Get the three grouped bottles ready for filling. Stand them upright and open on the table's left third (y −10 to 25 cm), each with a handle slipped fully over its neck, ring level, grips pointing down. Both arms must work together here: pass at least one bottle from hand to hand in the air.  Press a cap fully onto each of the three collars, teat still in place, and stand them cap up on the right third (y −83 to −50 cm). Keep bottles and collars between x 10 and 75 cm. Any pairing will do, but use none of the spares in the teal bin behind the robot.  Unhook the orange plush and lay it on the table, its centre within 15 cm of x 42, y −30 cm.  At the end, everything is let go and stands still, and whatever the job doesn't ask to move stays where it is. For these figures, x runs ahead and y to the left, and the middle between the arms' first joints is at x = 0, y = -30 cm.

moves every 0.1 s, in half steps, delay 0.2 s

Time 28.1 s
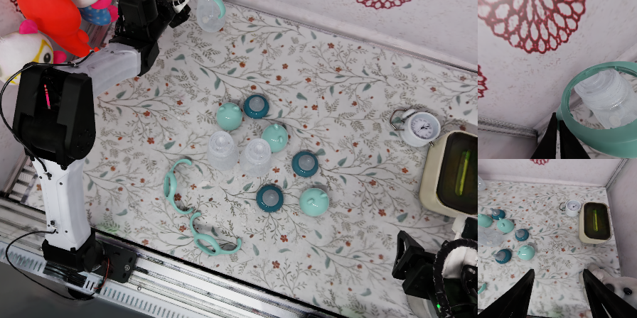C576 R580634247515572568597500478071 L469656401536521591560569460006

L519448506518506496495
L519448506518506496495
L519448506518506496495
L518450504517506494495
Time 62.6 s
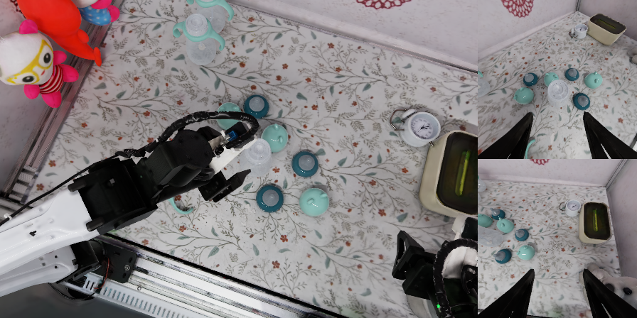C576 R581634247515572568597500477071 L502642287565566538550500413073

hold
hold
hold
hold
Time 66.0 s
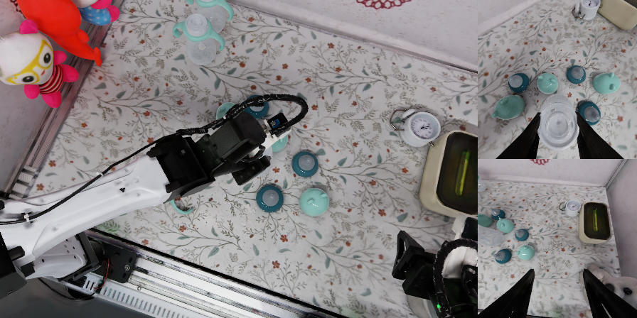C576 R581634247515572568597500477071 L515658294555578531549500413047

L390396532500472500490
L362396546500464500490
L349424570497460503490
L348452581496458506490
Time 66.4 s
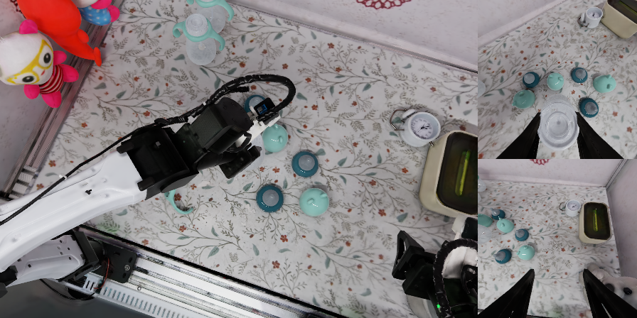C576 R581634247515572568597500477071 L507646298554576535555500417047

L367484599494460506490
L384504611494464506490
L415518621495468504490
L437534630497470503490
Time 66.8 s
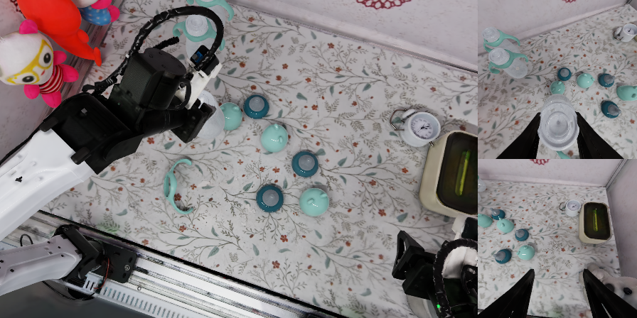C576 R581634247515572568597500477071 L483638315543576548575500433047

L463544619498474501490
L478542612502476499490
L492534586505482496490
L497534569507484495490
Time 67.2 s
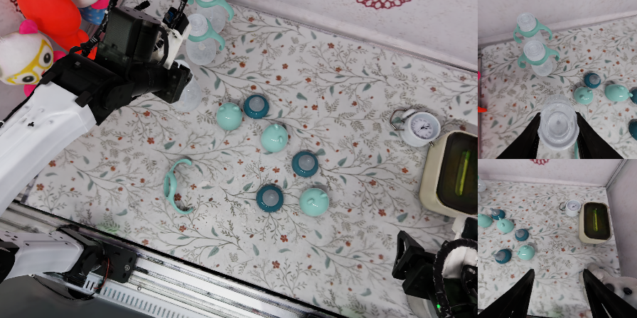C576 R581634247515572568597500477071 L472646335532580551585500447047

L498532543507488495490
L497530529508490497490
L495532515504492499490
L493534509502494499490
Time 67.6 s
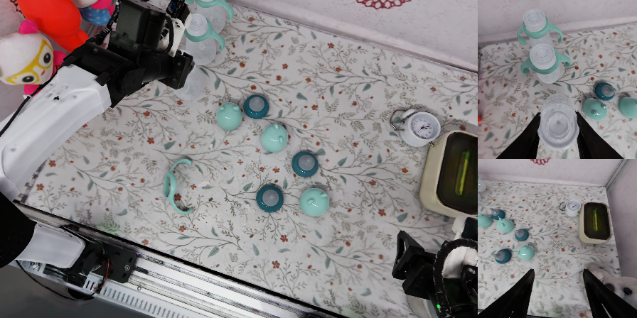C576 R581634247515572568597500477071 L472652344531579554587499452047

L492534507
L491534505
L491526503
L492520503
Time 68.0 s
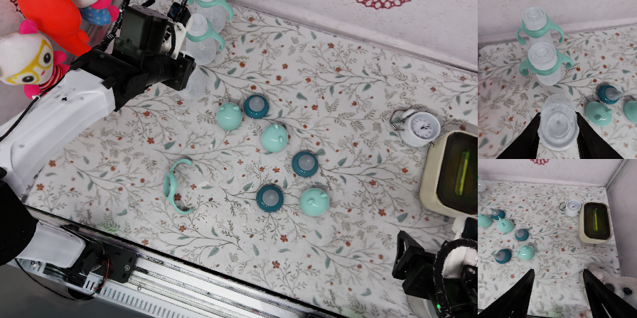C576 R581634247515572568597500477071 L472655345531577555588499452047

L492514503
L492514501498494501490
L491514499496494501490
L491516499496494501490
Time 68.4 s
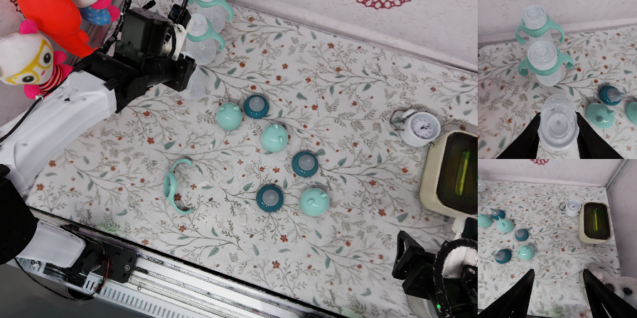C576 R581634247515572568597500477071 L472656345531577556588499452047

L491514499497496503490
L491512499
L494506500
hold
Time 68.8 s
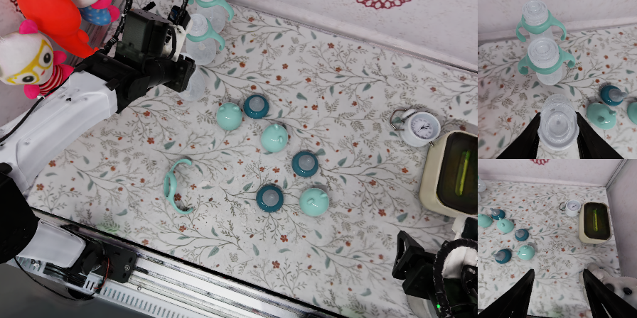C576 R581634247515572568597500477071 L472658345530577556588499453047

hold
hold
hold
L500498500500500500523
L500500500500500500523
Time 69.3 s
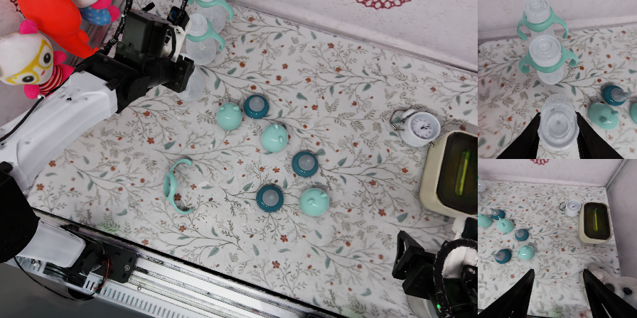C576 R581634247515572568597500477071 L471658345529578556589500454047

L500500500500500500521
hold
hold
hold
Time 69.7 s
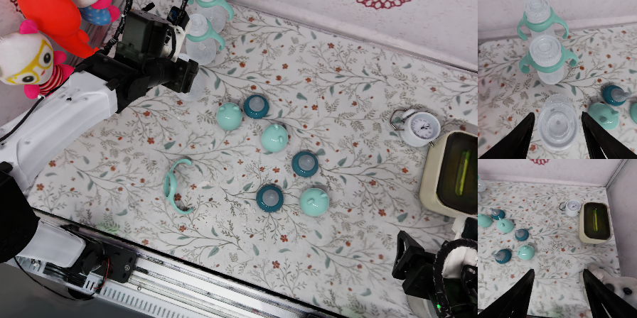C576 R581634247515572568597500477071 L471658345529578556589500454068

hold
L496482489
L491466480
L483440457497498499500
L478414438497496497500
L492432403480480486500
L508470378463466479500
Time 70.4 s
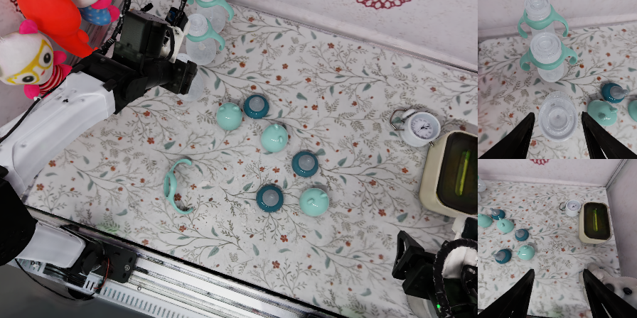C576 R581634247515572568597500477071 L470656343528579555589499455068

L522524352443450476500
L525562335428438476500
L512572328426426482462
L503560332430418487462
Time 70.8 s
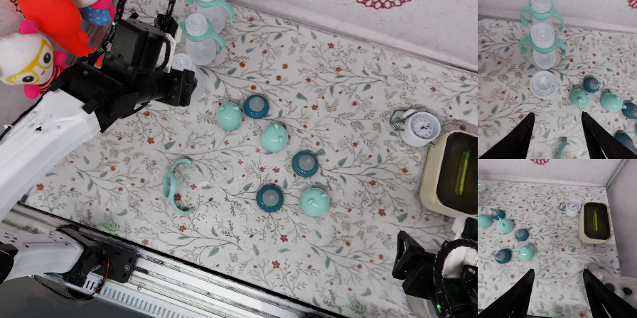C576 R581634247515572568597500477071 L472651328530583548594484469068

L495548334437414495478
L490542338441412502500
L478540340447412512500
L469538344450412522500
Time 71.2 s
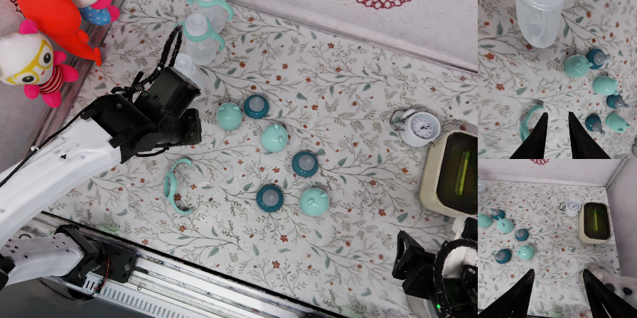C576 R581634247515572568597500477071 L477662303523594525596474509031

L461532359459416529500
L456526374467422533500
L452522394476434534500
L449524408479444537500
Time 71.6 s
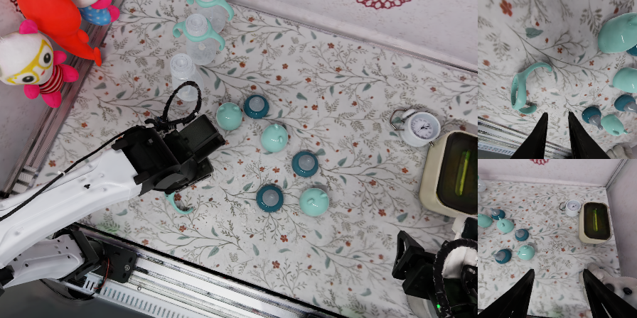C576 R581634247515572568597500477071 L478668281511599510587486548031

L450518431485456535500
L454512446488466532500
L455506463492478524500
L459500474495488521500
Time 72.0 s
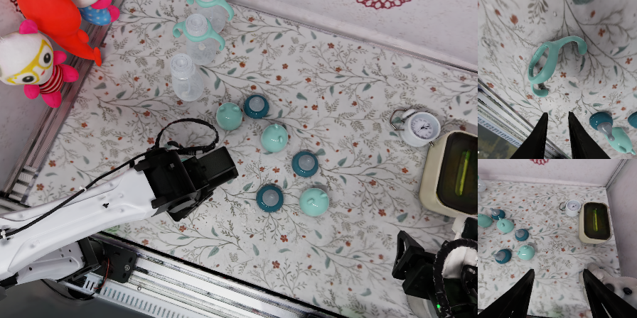C576 R581634247515572568597500477071 L476671269499600502573499568031

L463498479495494517500
L464498481495498517500
L466498480495500517500
L466496480495500517500
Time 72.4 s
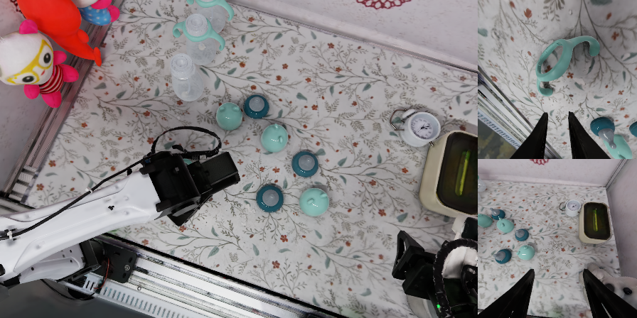C576 R581634247515572568597500477071 L475672268497600501568502573031

L469496483495500515500
L475496488496500512500
L483498493496500508500
L490498495
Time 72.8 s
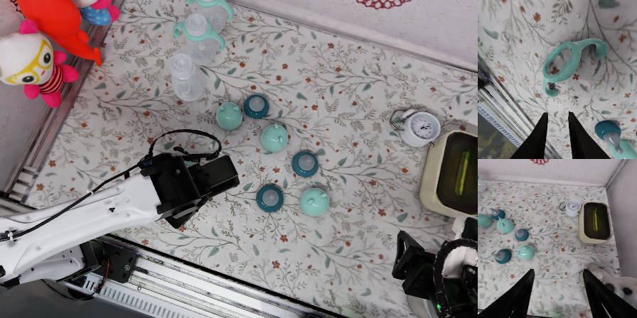C576 R581634247515572568597500477071 L473672266492600500568506573031

L496498499
hold
hold
hold
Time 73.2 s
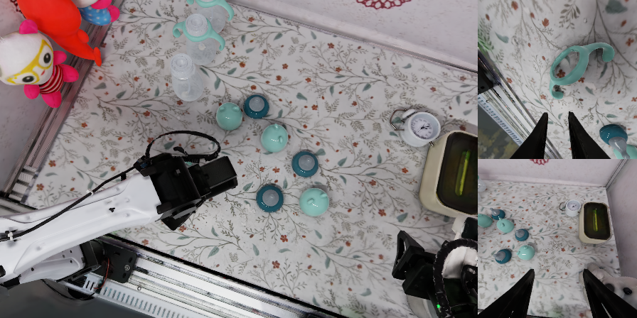C576 R581634247515572568597500477071 L471671265489599498568509573031

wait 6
L495514498498502507500
L486528496495502515500
L476550493490502527500
L467566490485502535500
L467566490485502535500
L470558492486500532500
